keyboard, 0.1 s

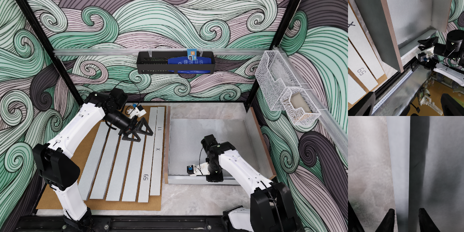R 164 813 321, 0 100 3, 2 -3 100, 34. L -133 630 421, 72 67 -19, 64 -74 -18, 92. Camera 895, -1 76 65, 100 1 0

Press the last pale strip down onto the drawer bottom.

R> r5
